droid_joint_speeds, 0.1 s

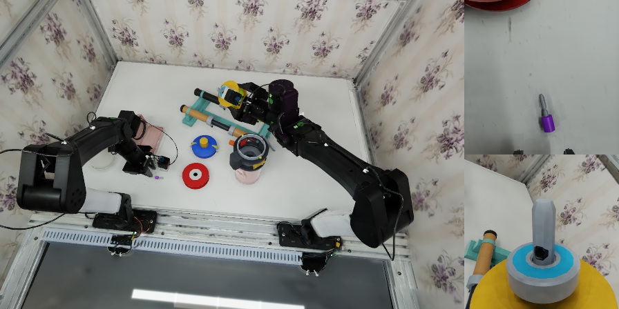R joints 33 77 55 6 -15 -47, 332 -22 279, 62 74 -25, 68 -34 65, 60. L joints 0 76 39 -57 17 99, 171 255 43, -6 -29 -96, -99 16 1, 24. Camera -188 -47 839, 50 3 -87, 9 -100 2

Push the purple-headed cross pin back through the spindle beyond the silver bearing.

[0.00, 0.00, 0.00, 0.00, 0.00, 0.00, 0.42, -0.08, -0.31, -0.37, 0.30, 0.00, -0.79, 0.72]
